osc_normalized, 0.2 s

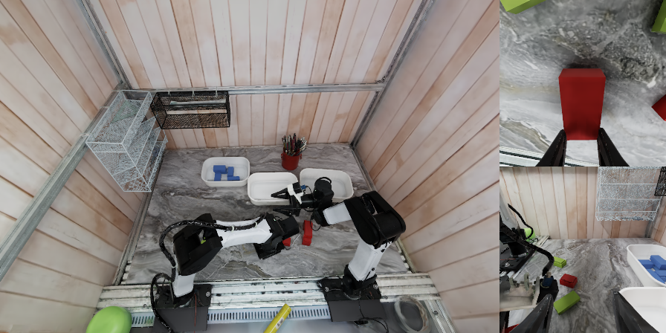R 286 -51 164, 1 100 -1, 100 -1 -3, 59. L 135 -14 34, 1 0 -100, 34 -94 0, 31. Camera -121 48 897, 63 0 -78, -3 -100 -2

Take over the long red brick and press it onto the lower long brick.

[0.000, 0.000, 0.000, 0.000, 0.000, 0.000, -0.23, 0.015, 0.007, 0.075, 0.023, -0.102, -0.121, 1.00]
